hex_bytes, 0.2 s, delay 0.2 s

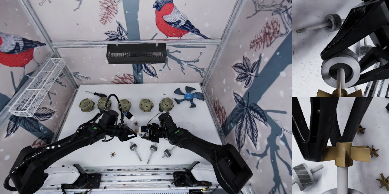R -22 748 339, -83 52 18, 6 -24 97, 44. L -77 720 325, 78 61 12, 50 -50 -71, 32. Camera 880, -1 77 64, 100 1 0

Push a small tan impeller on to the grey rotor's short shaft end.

800800800800800800FFF7F3804848800800800C49
